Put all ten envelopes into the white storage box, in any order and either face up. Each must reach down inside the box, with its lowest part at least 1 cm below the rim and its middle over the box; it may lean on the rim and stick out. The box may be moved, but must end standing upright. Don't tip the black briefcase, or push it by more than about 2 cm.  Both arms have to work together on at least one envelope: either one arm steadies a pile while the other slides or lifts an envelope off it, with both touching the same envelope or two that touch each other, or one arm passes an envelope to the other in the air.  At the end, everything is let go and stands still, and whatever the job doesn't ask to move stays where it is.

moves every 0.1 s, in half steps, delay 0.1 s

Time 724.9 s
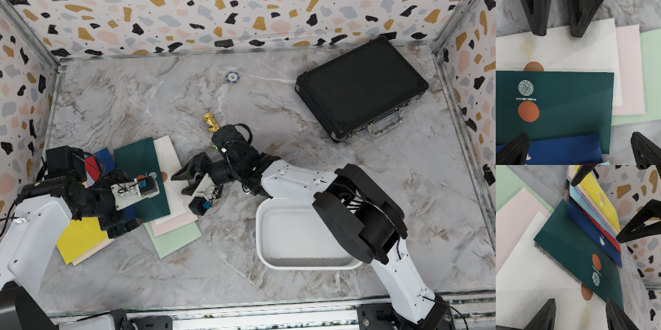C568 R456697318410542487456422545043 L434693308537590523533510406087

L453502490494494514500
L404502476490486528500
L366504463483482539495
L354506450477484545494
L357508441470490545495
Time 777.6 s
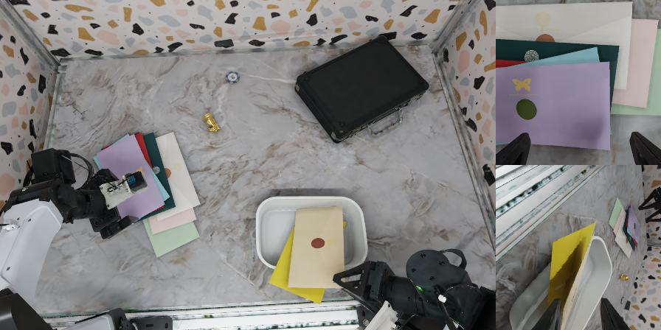C568 R542671260428567518442427536034 L429692308534590528544511411085

R492502494504492505500 L503504501
R494502494503492503500
R513492483
R533480471
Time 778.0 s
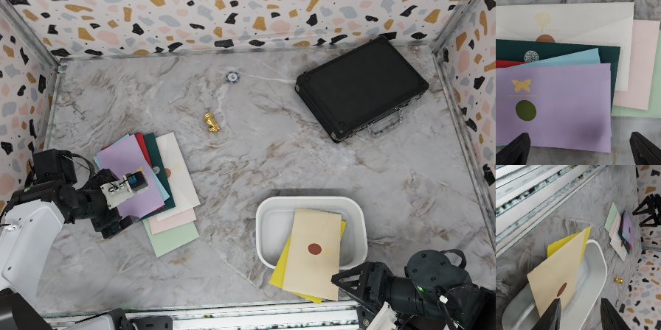C568 R541670260426565517443425533034 L429692308534590528544511411085

R550468459
R561460453
R524448478493498498500
R484442497489492499500
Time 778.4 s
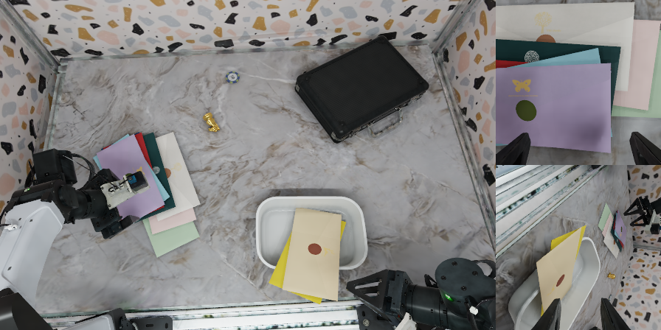C568 R547663257424562521446422532034 L429692308533590528544511411085

R433462521485482500500
R405484551485486505500
R387508574489492512500
R377520581493492517500
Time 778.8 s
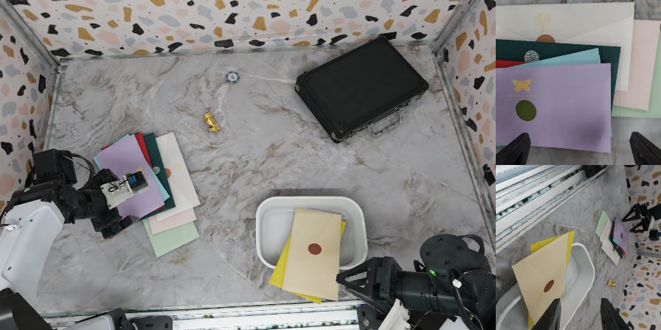C568 R538659261425565511442426534034 L429692308534590528544511411085

R373526583496492520500
R369522584497490522500
R367518585499490523500
R367516583499490523500
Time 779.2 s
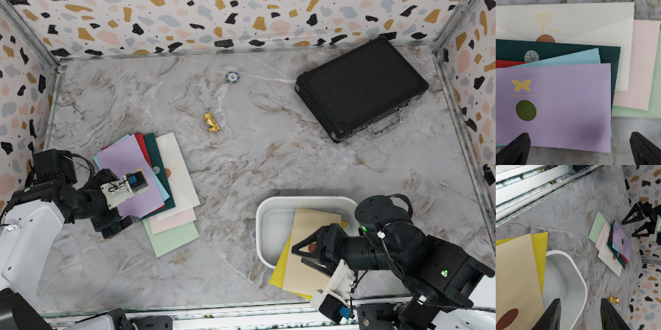C568 R520668274423564503442428537034 L429692308534590528544511411085

R365510583500490525500
R362494586501490529500
R359492585501488529500
R364502581497488524500
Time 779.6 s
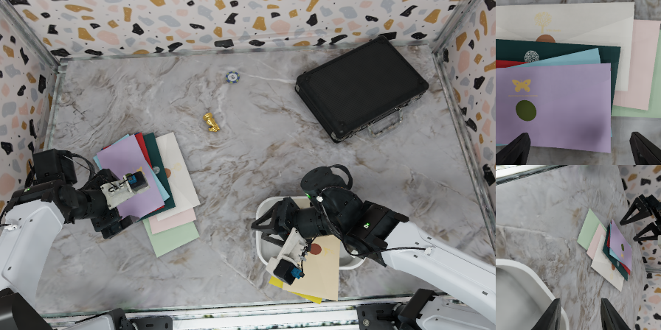C568 R501677288420560496444427538034 L429692308534590528544511411085

R367510576494488521500
R368518572493488519500
R370524567491486518500
R373530564488486514500
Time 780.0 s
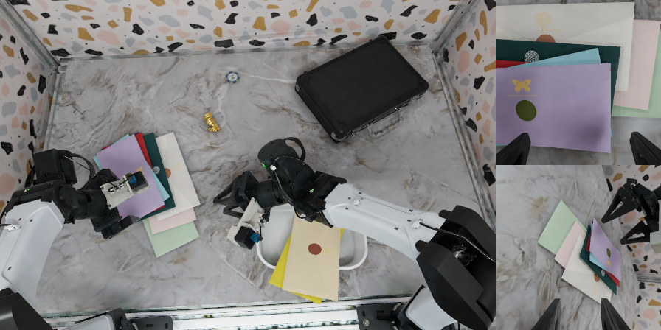C568 R481682302415552491448423537034 L429692308534590528544511411085

R370538567487486513500
R366548568484486509500
R381560555483486507500
R401570538480486504500
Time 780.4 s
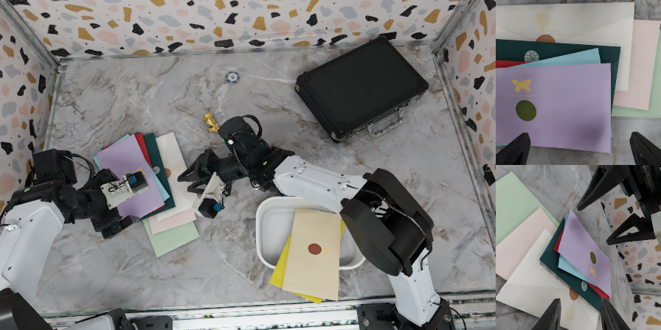C568 R457688319411543484454419535034 L429692308534590528544511411085

R446558509480490498500
R474538491484492495500
R494518481487494494500
R493508483491496497500
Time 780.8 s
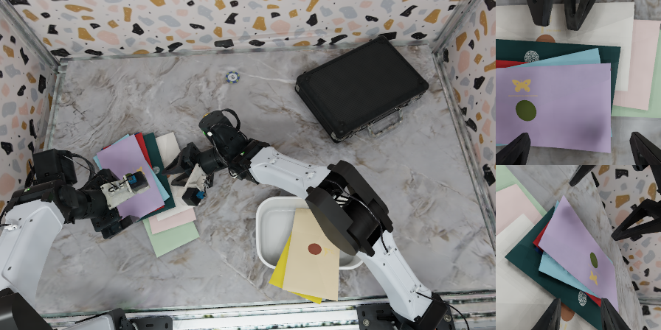C568 R451694321412542478453420537034 L429692308534590528544511411085

R493512485492498496500
R496514487492498494500
R496514489492498496500
R498514492494500496500
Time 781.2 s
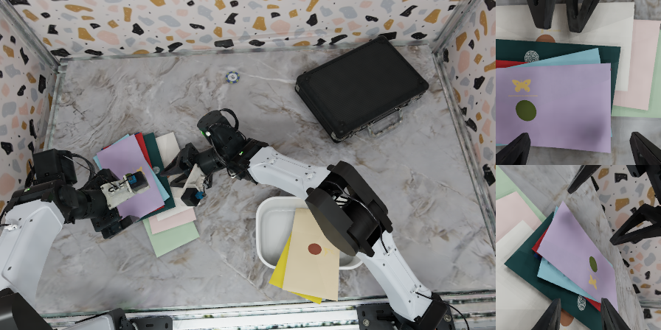C568 R450694320412542477452421538034 L429692308534590528544511411085

R501514497
R502510499
R501506502
hold
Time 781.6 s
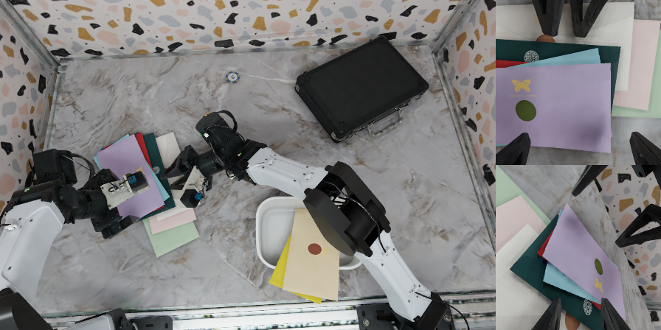C568 R450696319413543476451422540034 L429693308534590528544511411085

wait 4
L488516495
L478534490
L480552492
L485556499
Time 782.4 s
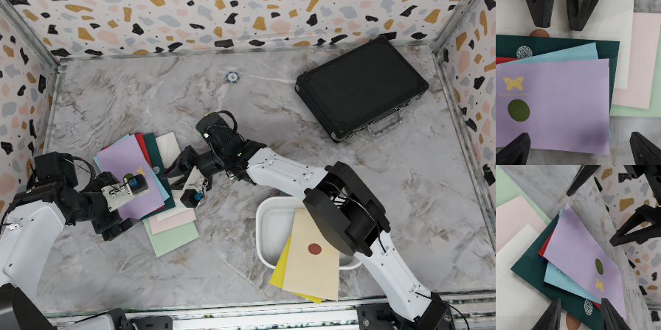C568 R450696319413543476451423540034 L428696307534590527544510411085

L492538509
L492520513507500502500
L490508516509500501500
L491506511506500500500
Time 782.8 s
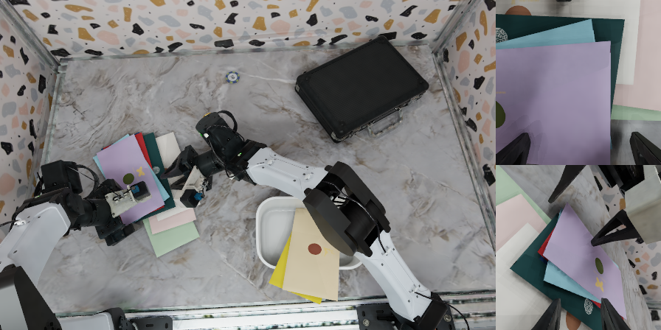C568 R450696320413543476451423540034 L428703306534591526544509411085

L492510507
L491510505500500500500
L489506512
L487502517497498499500
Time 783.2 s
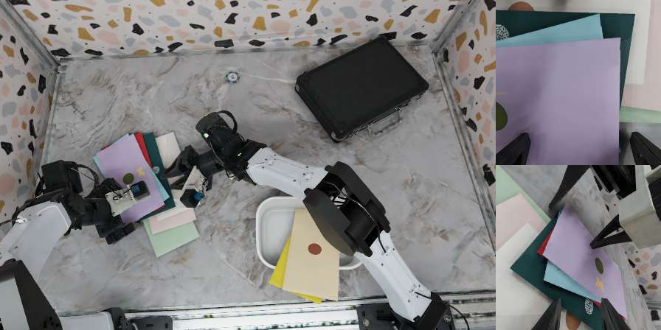C568 R450696320413543476451423540034 L427704307533590527544510411085

L489514504486498496500
L491528486475496493500
L499536463468496493500
L503544444464496493500
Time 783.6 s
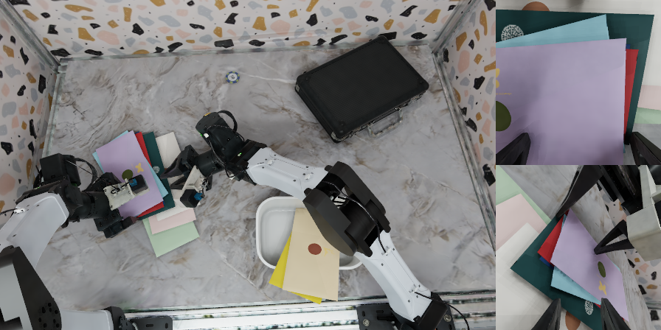C568 R450696320413543476451422540034 L426704311535590526544509410085

L506546435465496495495
L509546430465496495495
L513548422461496496492
L515550415459496496494
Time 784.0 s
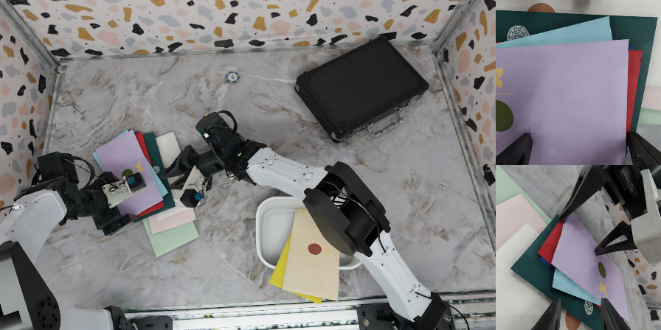C568 R450696320413543476451422540034 L425704311536590526544508411080

L515544415453496492490
L512540420449496491493
L509534430441496487495
L506530439438496484500
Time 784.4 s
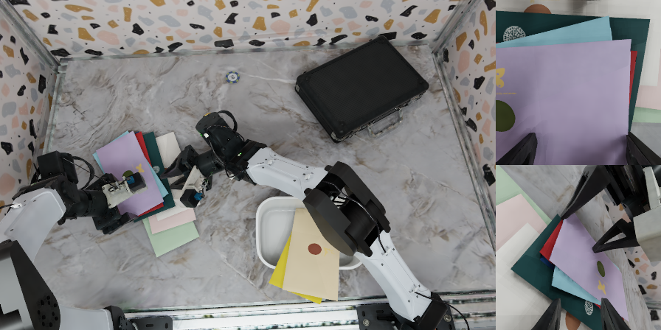C568 R450696320413543476451422540034 L426704311538590522544504410073

L503528444436496483493
L501528449438496482493
L497530457440498484495
L493530466443498485500
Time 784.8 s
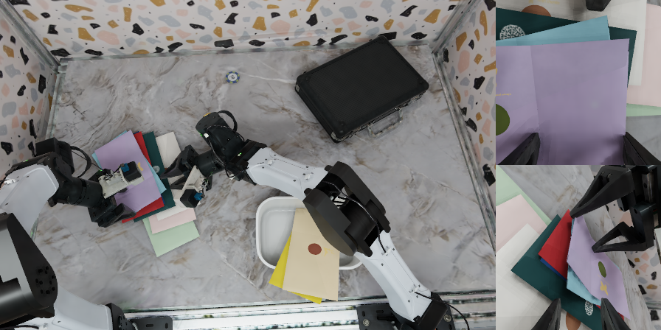C568 R450696320413543476451422540034 L426702311547588506544483412068

L493534471445500486493
L492540475448502487493
L491542478448502487495
L490542482450502487500
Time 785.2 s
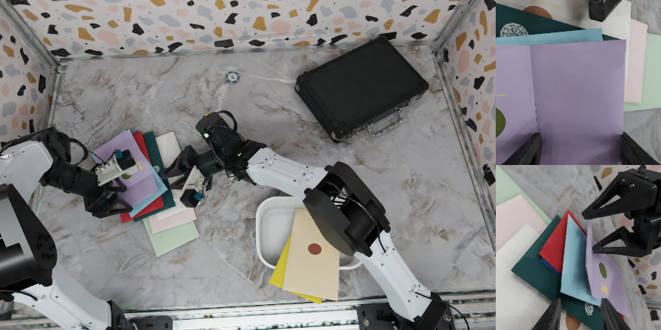C568 R450696320413543476451422540034 L425700312556582490541462417064

L491546480460504494500
L493550477472504498500
L492554475482504504500
L493556477485504505500
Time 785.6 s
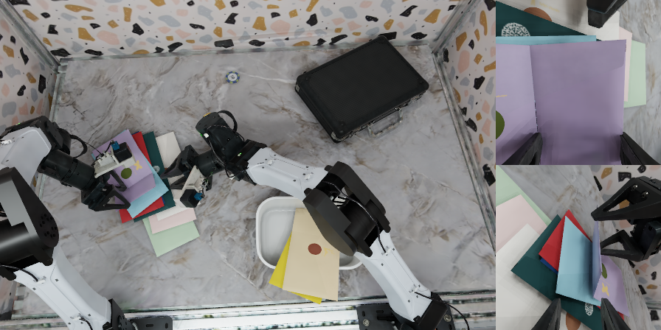C568 R450696320413543476451422540034 L425699313561577481538450422064

L493556477483504505500
L493556477483504505500
L493556477483504505500
L493556477483504505500
R482496495507496502500 L493556477485504505500
R464494493514492504500 L493556477485504505500
R450494487512494505500 L493556477483504505500
R448498481507496502500 L493556477483504505500
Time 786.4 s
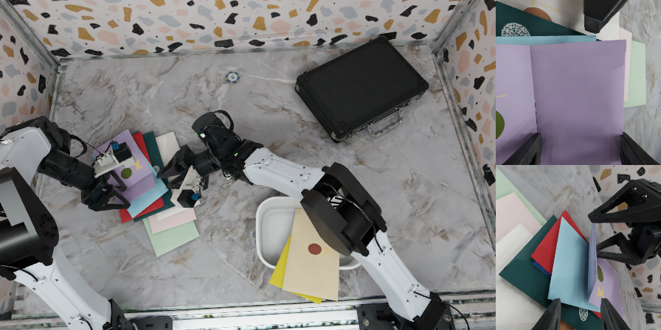C568 R446695319412542476452420535034 L425699313561577481538450422064

R450502482 L493556477483504505500
R452502488 L493556477483504505500
R467500496496504495500 L493556477483504505500
R480498498496504495500 L493556477485504505500
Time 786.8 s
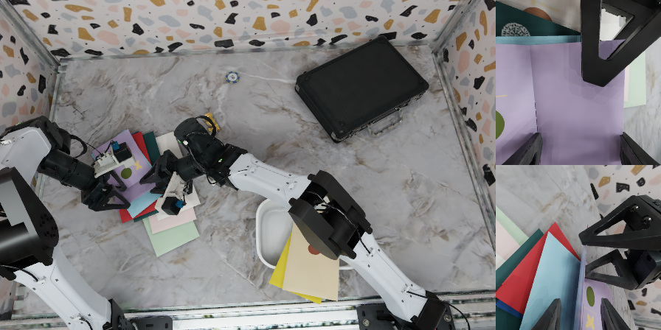C568 R437695316412541475453417531034 L425699313561577481538450422064

R492498501496504495467 L493556477483504505500
R499500503496504495467 L493556477483504505500
R501500504496504495486 L493556477483504505500
R497494505 L493558477483506507500
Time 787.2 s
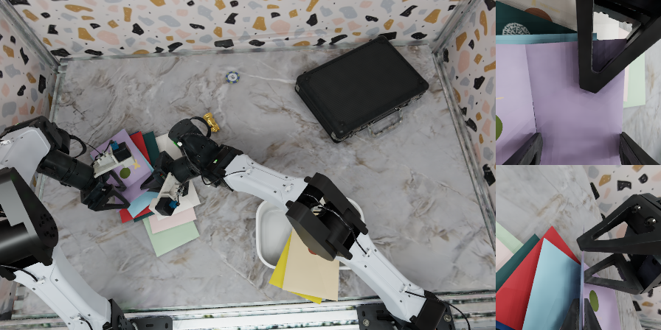C568 R436695315413542475451420535002 L425699313562576481538450423063

R497494505 L493558477483506507500
R497494505 L493558477483506507500
R497492505 L493558477483506507500
R499488503505500503500 L493558477483506507500
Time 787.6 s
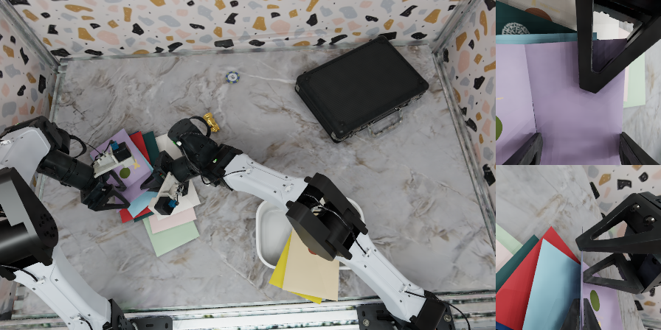C568 R436695316413543475450421536002 L425699313562576481538450423063

R499478503505500503500 L496508487497502505510
R499470503505500503500 L497458499510500505510
R509440508528490510500 L480432492523500512520
R520410510549480516500 L462408485533500517514
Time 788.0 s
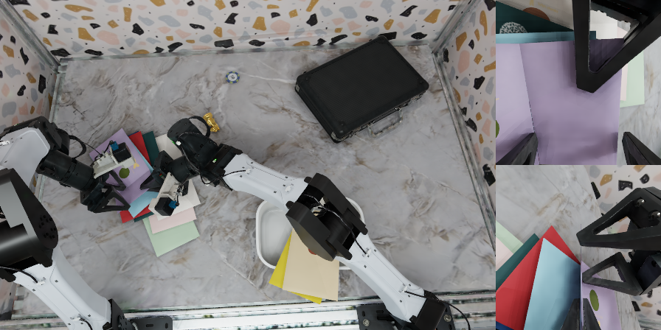C568 R436695316413543475451419531001 L425698312561577482539451422075

R550392518549478516500 L467418483528500514507
R576370528543480516500 L477444486517500507500
R602368522525490511500 L493476485
R618380513510500505500 L499490484
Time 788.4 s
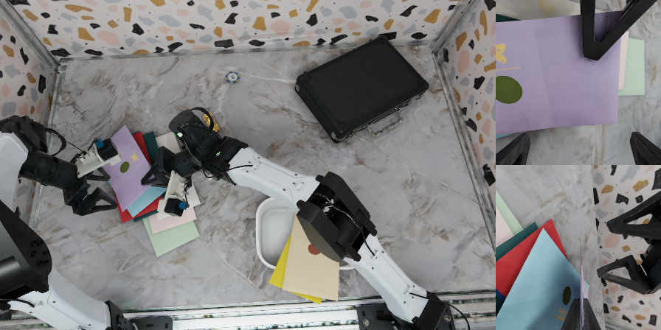C568 R441685317414545477453412506001 L420688313555583495543467416085

R625406477496508499500 L517496488506496513500
R620420443489512499500 L535502491517488528500
R626432420487516498500 L544510501531478538500
R625432418490522501500 L541510525548470544500
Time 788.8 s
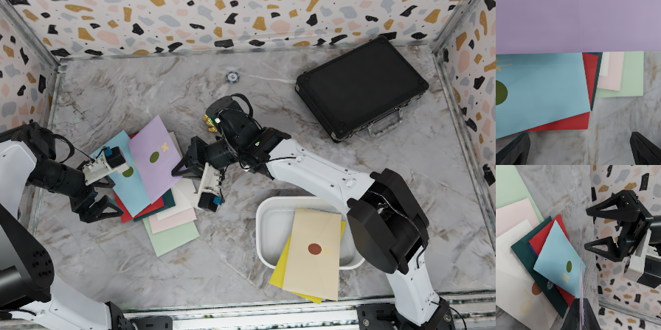C568 R461675315414548481451413507001 L424690308550586495545469416085

R625434426490526501500 L531512543558462538500
R623438431490528501500 L525512553562456530500
R620446434488530502500 L508500558550464520500
R624456435485532500500 L492484561537472511500
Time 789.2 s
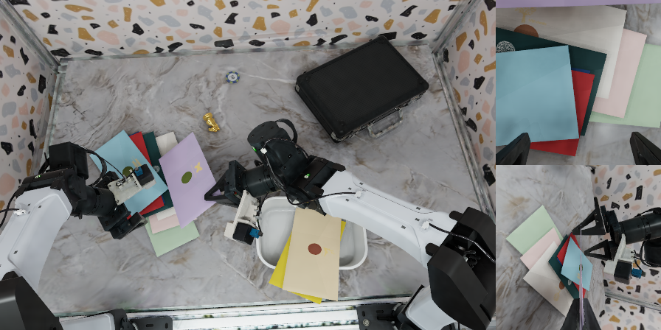C568 R480667300414549488449415513001 L434695305533593517556495418085

R625464432485532499500 L483478558527480506500
R625468431482532497500 L486482540518486503500
R627474426480532496500 L490484526513490502500
R631484422477532495500 L492486520509494501500
